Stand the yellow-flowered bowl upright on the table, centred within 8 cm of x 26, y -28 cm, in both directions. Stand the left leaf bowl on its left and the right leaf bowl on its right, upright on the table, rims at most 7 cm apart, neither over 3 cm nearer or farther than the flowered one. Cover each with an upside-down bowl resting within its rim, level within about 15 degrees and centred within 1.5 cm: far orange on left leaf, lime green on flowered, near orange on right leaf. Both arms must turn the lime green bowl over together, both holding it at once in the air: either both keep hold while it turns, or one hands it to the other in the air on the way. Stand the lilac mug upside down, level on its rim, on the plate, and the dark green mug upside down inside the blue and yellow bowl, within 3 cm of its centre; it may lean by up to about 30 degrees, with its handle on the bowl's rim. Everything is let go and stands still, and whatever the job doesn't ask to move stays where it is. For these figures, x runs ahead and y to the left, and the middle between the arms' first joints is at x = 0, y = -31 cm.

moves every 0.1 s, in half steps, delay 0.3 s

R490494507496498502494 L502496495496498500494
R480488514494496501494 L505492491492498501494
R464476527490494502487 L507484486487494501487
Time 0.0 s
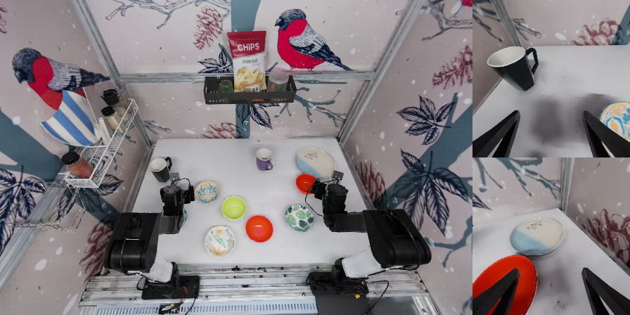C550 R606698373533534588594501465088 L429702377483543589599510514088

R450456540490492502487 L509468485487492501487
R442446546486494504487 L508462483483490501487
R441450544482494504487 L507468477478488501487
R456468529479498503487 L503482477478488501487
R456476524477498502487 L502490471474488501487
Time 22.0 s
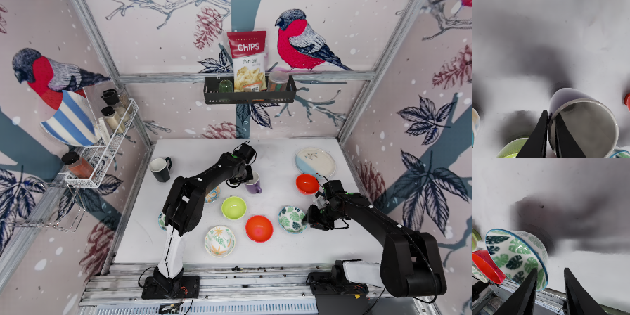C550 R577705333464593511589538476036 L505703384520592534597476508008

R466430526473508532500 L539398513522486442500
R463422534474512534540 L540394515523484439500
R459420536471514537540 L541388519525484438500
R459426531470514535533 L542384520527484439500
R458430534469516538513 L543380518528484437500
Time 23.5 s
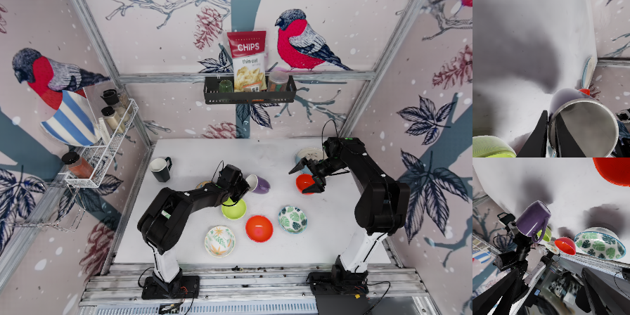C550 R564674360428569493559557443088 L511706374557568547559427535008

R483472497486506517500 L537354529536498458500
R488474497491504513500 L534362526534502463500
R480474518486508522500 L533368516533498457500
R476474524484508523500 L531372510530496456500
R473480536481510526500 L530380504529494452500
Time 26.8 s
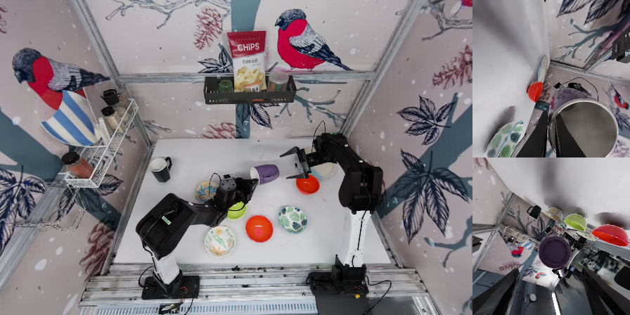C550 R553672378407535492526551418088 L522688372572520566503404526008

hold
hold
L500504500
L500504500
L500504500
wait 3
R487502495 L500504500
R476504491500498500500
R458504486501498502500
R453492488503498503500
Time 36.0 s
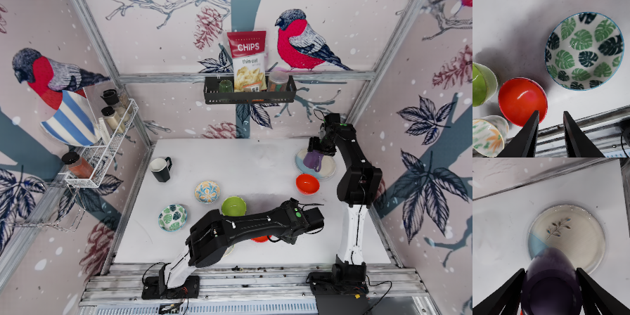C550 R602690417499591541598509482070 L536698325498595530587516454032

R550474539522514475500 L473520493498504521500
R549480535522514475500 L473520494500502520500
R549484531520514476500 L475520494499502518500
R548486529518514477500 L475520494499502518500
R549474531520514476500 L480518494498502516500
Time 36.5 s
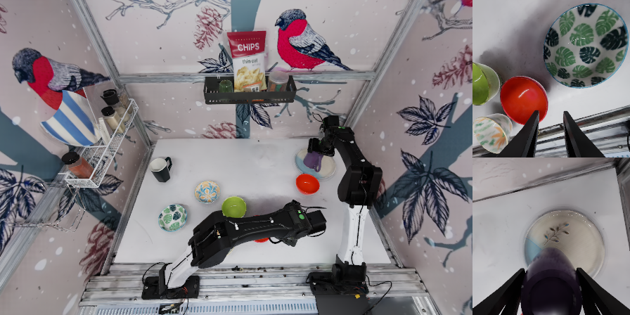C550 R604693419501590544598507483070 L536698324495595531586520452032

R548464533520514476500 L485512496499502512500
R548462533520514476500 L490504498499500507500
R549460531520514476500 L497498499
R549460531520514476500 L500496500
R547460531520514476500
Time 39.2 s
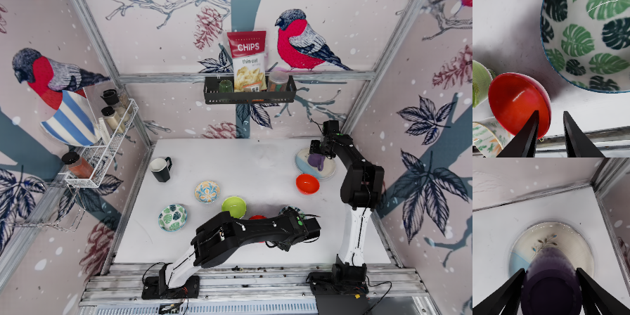C550 R609697423514583554597498478070 L531710323486594530582528450032

R501522497 L496500511501500497494
R501518497 L493500510502498499487
R498518496 L492500510502498499487
R500520496 L493498508500498500488
R500520496 L494496505502500499491
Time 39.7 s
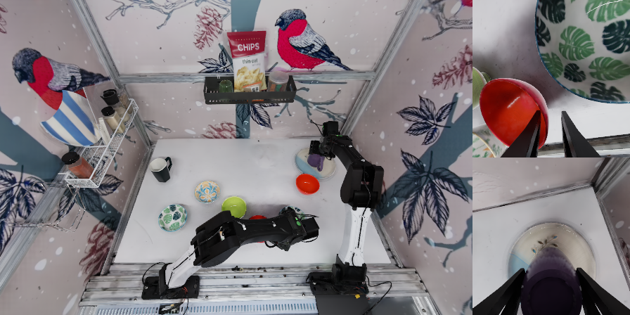C550 R609697423514582555597498478070 L532711324488595530583526450024

R500516496 L499492503501500497493
R498514496 L502492499501500497495
R500512496 L504492498
R500512496 L504492498
R500512496 L504492498
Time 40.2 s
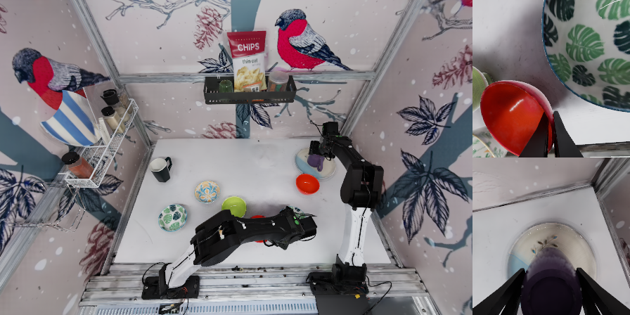C550 R610698423514582556597498477070 L530712326487594531583528451005

R498512496496500500518 L504492498499500498504
R500512496496500500518 L504492498
R499512494496500500512 L504492498
R499514492 L504494498
R499514492 L504494498
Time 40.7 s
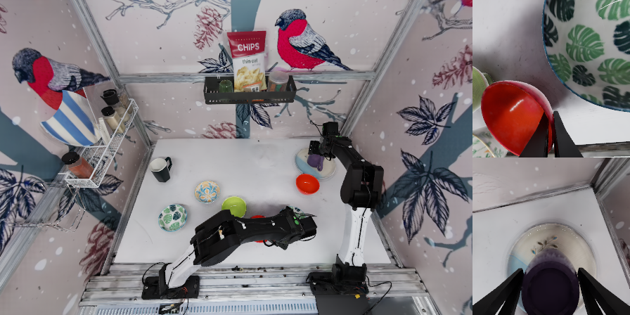C550 R610698424515581556597498477082 L530712326487594531583528451005

R499512494 L504494498
R499510494 L504476500
R499510494 L504460500
R499510494 L500440496497500488500
R498510495 L493430490494498481500
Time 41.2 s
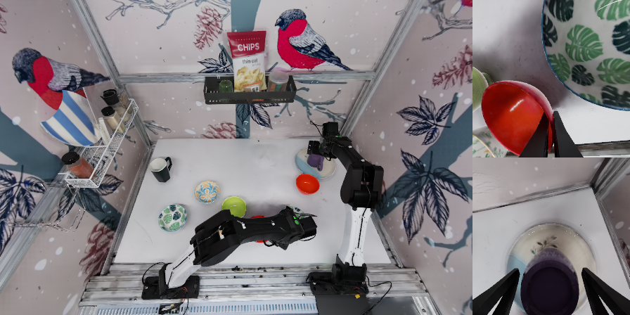C550 R610698424515581556597498477087 L530712326488594531583527451005

R498488490 L487428482487498471500
R496466486 L484438479482498464500
R493440475499498503500 L486458478479498463500
R489408470504496505500 L496468477478498462500
R489398476509496505500 L507482481483500466500
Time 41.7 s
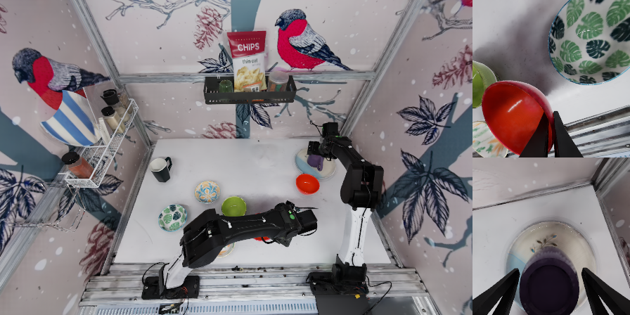C550 R610699422515583554597498477087 L531700324500596527586513451005

R475402463514490511500 L514484483483500468500
R462422449513484518500 L515482484485500467500
R450442433511478524500 L514478487484500465500
R458452460513482518500 L514484492488500473500
R456454465515480519494 L517480494489498470500
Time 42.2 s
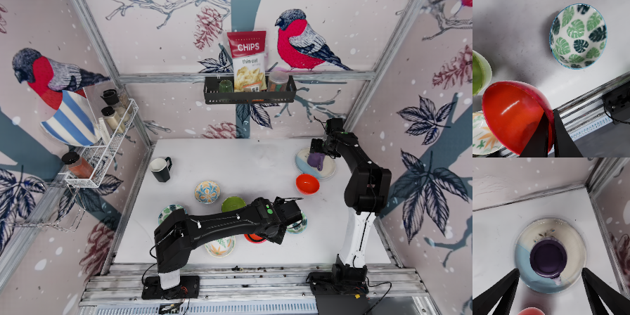C550 R608688416513583554598499478087 L528693319520597516587490452005

R452454462519478522494 L518480496488498468500
R444458444519474527487 L513476494484498465500
R456454465519478522488 L514478498489498472500
R453448469523476522493 L520472500490500467500
R449450466524474524500 L522474501487500466500
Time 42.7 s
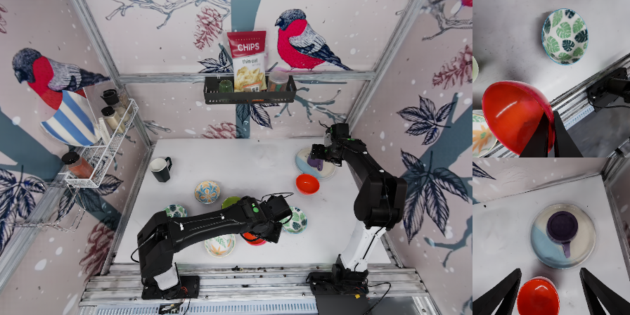C550 R601685402498583555599511487080 L527689317535593509585472455005

R441460443519472529500 L517472503485500463500
R438452440522470530500 L519464507484500459500
R434446442525468531500 L521460508485500456500
R433448440525468531500 L523456507484502455500
R433450440523468531500 L525456511484502455500
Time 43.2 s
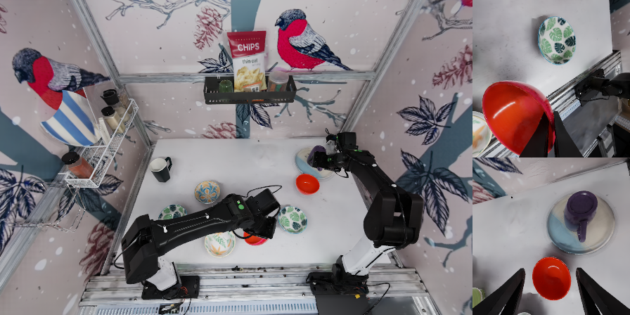C550 R594681390480579558597526498071 L526684317549587503580456460005

R434452437523468531500 L524454513486502454500
R434452436521468532500 L524452515486504454500
R451460459520474524500 L526460510490506463500
R450458457520474524500 L525458513492506462500
R447460451520472524500 L524456515490506458500
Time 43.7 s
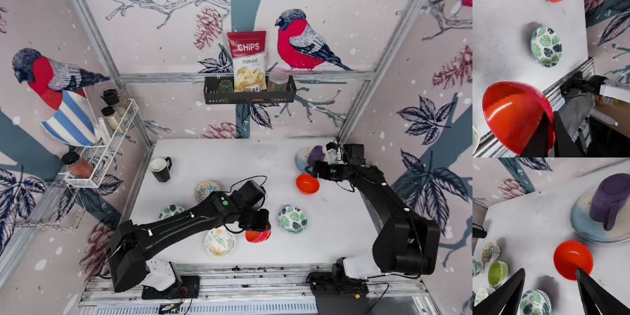C550 R585677376459569560590541514071 L525679319566575498571437468005

R442460434519470529500 L519452522488504455500
R453460453517474523500 L519456518492506462500
R452458452518474525500 L521450517493506461500
R448462447519474527500 L521446517492508458500
R441464428518470529500 L515444524490506454500
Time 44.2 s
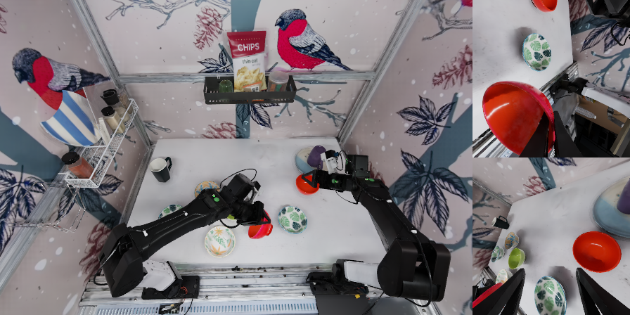C550 R578675367445560558582551525071 L525675322577564495561425475005

R439456422518470531500 L513442529489506452500
R437450423519468533500 L515438528490508449500
R434452422517468534500 L514434527492510449500
R433456420516466535500 L513434523493510450500
R435456420516466535500 L512440521495510454500
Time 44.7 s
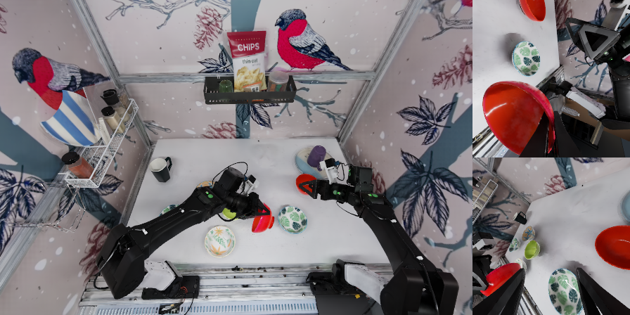C550 R570671354430546555570559539071 L526670328588547493546412485005

R439458422516468535500 L513446518494510459500
R455462444512474527500 L512458512499510468500
R461464452511478524500 L510466508501510473500
R465466457510480522500 L510478508501510478500
R463476453509480520500 L509486509501510482500
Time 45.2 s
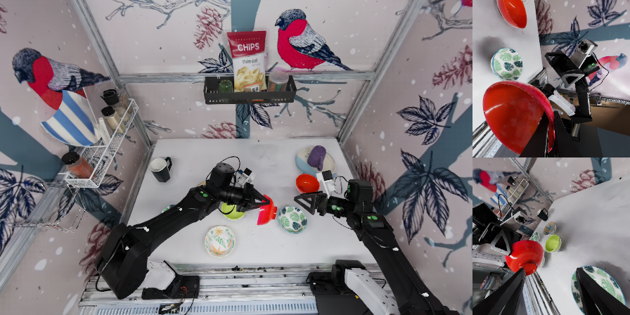C550 R559668340416529546552567553071 L526662333596527492526404492005

R470472457511480519500 L507490510502508484500
R474472466509482516500 L508492507502508486500
R480476476509486511500 L507494506503508488500
R485484481509488509500 L507498506504508489500
R488496483506490508500 L507502506505508491500
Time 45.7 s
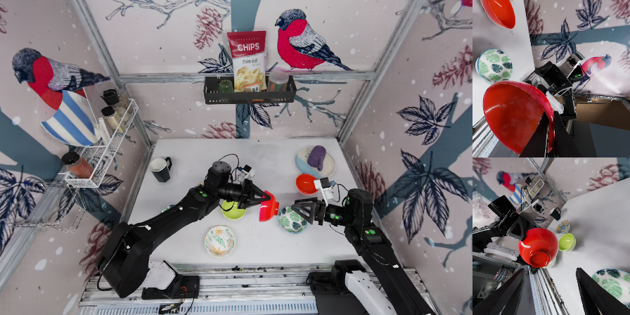C550 R554666333411519541541569559071 L527658334598519491518402494005

R489500485506490508500 L506504504503508492500
R486500484508490507500 L506506504504508494500
R486498484510490507500 L506506504504508494500
R489494485509490505500 L506504504504506494500
R493488490509492505500 L503498501506504493500
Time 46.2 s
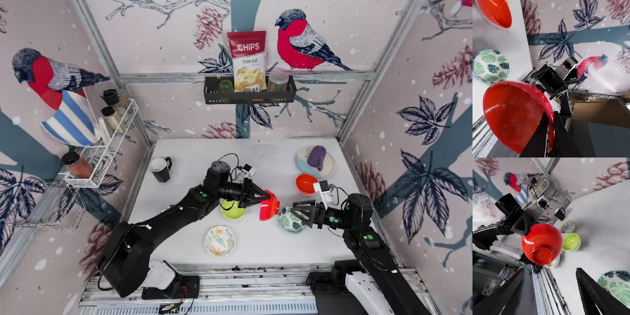C550 R552667330409514538536570561071 L527657334598516490515401495005

R494486492508492503500 L502490499506502495500
R494488492508492503500 L503488501505500496500
R494490492508492503500 L501492502
R494488492508492503500 L501494502
R494492492505494502500
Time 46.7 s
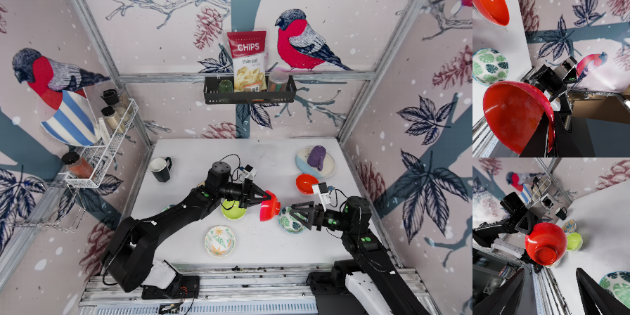C550 R551668330408512537534570562071 L528658335598514488513401494005

R496494495
R497496497
hold
hold
hold
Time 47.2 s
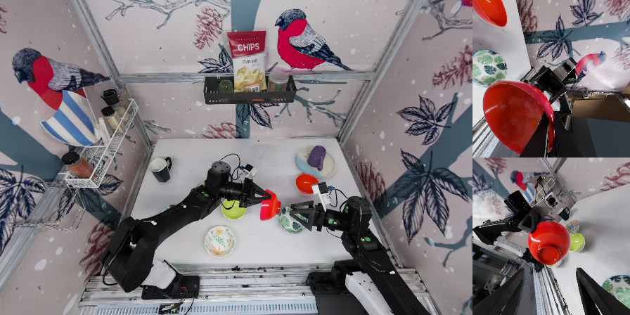C550 R550667329407510535532568566071 L528657335598513488512401493005

hold
R487502506
R474502510
R477504513
R481506522500506500500
R485506524500508500500
R480506524500508500500
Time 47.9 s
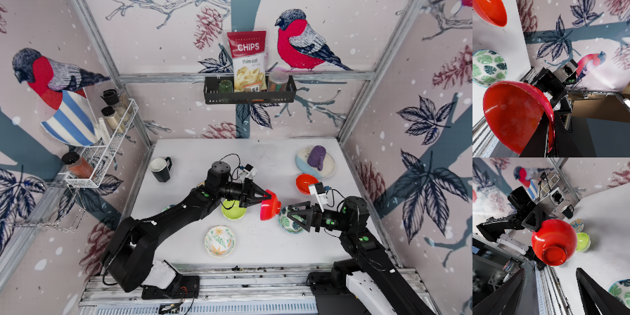C550 R547666327405510530528569567071 L528657335598513488512401493005

R484504523502508499500
R488502521503510501500
R489500520503510501500
R489502518503508501500
R488502521502508499500
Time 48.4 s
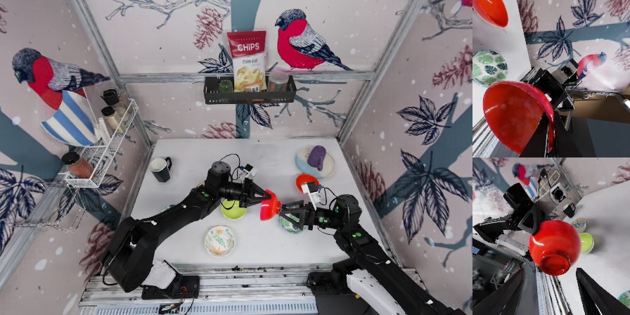C550 R542667329405510529527569567071 L528658335598513488513401493005

R493504519502508499500
R498500516502508499500
R502498514503508501500
R503498512503508501494
R502498510503506501494
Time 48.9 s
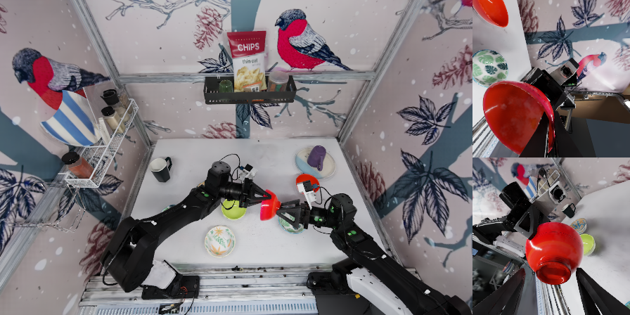C550 R539669331405510529528570566071 L528658335598513488513401493005

R502502510502506499490
R503502507500504500492
R502502505
R502502504
hold
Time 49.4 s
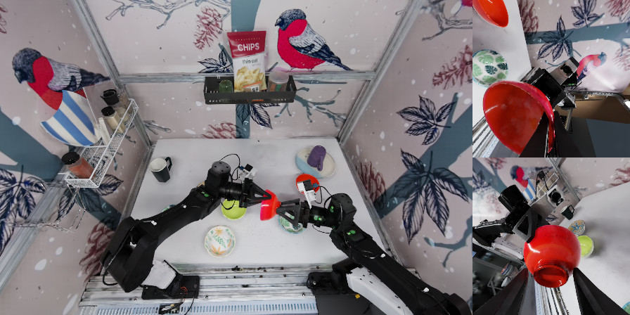C550 R539668332405509531529569566062 L528658335598513488513401493005

hold
R501502502500502500494
R500502500500500500494
R500500500500500500487
R500498500500500500487
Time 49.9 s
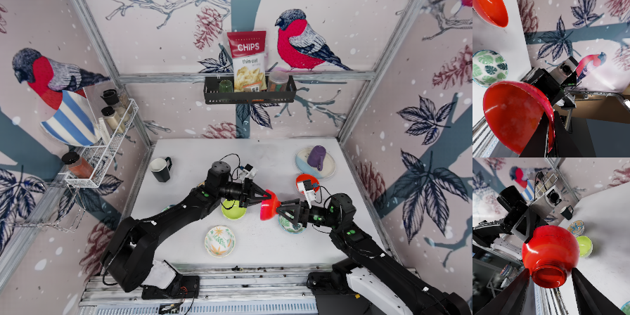C550 R539668332406510532529570566056 L528658335598513488513401493005

R500500500499500498487
R500502500499500498487 L500498496
R500502500499500498494
R500502500499500498494
R500502500499500498494
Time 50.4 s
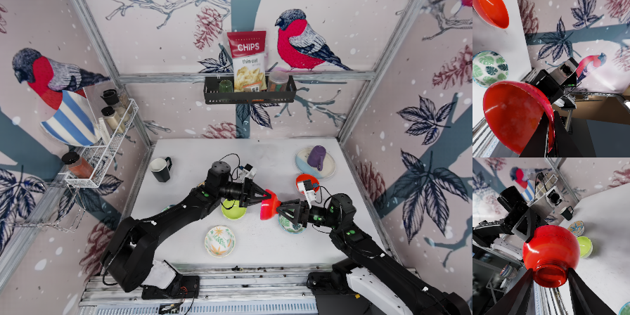C550 R539668332406509532529569566046 L528658335598514489513401493005

R500502500499500498504
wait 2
L499498498502502499528
L499498498502502499528
L500500500500502500518
R501486502506500504500 L501508502
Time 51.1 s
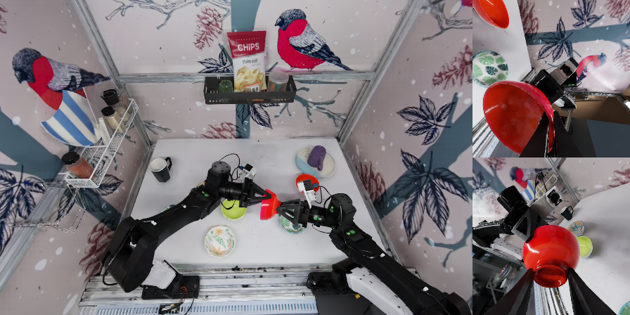C550 R539668332406509532529569566046 L528658335598514489513401493005

R501488502506500504500 L501508502
R498488501505500502500 L501508502
R498488501505500502500 L481504506
R498488501505500502500 L458502510
R514486496 L438504519501496506500
R527486492 L427510524502494510500
R530490489503498497500 L425522527504492518500
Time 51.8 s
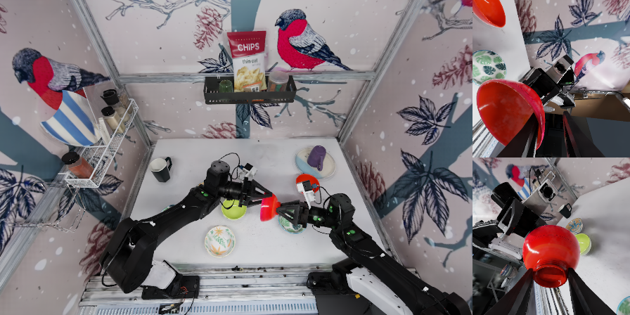C550 R540670332406512532531571564046 L527656335598512488511401492032

R524498485500494489500 L426536531502490523500
R512506483494488481500 L424550532501486530500
R510508484491488475500 L422558531500484533500
R507508486494488481500 L442554517497490528500
R509518485491490480500 L439560521496488530500
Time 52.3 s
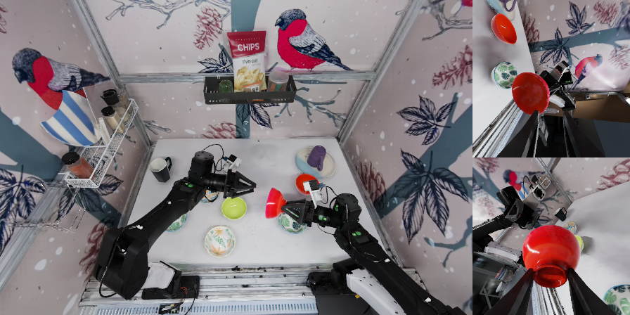C550 R545669333408514537536569563046 L513653343598517495516402485032

R509524485487490477500 L435566527497484532500
R509518487487490477500 L425570538496480535500
R511516491490492474500 L420576542495478537500
R513520490489494470500 L420578542496480539500
R514524492487494466500 L418580541497480541500
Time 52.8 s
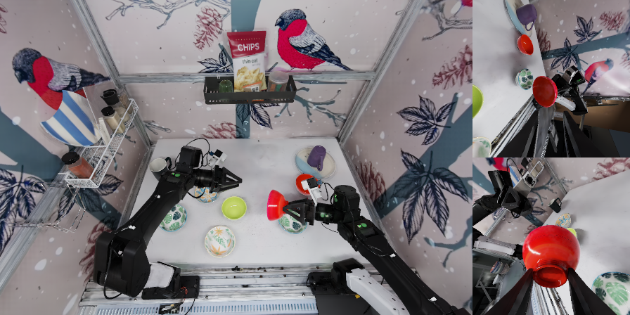C550 R547670333410528533543566562046 L500655350596528505529406479032

R510520489488496474500 L439570525493486534500
R510522489488496474500 L438570523491486533500
R510522484488494473500 L434568528491486535500
R510520489487494471500 L417570540493482538500
R508514490490494478500 L434566528491486533500
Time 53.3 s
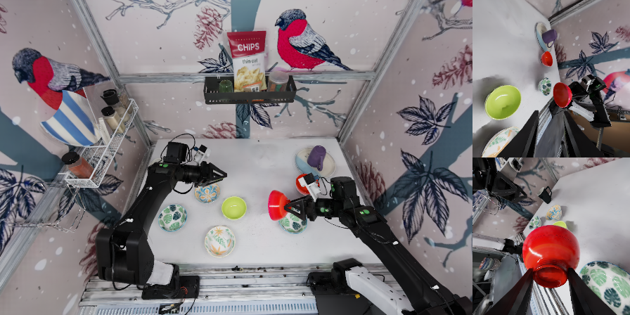C550 R550671335417545531555560559046 L486660359589542519546414477032

R509516487487494477500 L434568523491488533500
R509518487486494473500 L430568525489488534500
R510516489485494472500 L415568536490484537500
R509512487487494477500 L431564527488488532500
R510516484487496477500 L431566522486490533500
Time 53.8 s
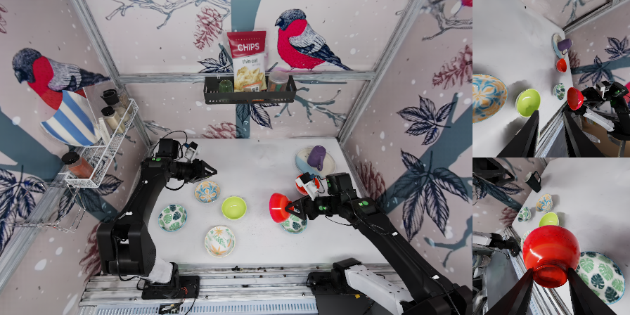C550 R553673335425560528564552557046 L474664367579554528560423477032

R510518484486496473500 L427568524486490533500
R511518486484496470500 L414570532486486537500
R510514489487496477500 L429566519485488531500
R514514487487498475500 L429566519484490532500
R516516486486498473500 L426566520483490534500
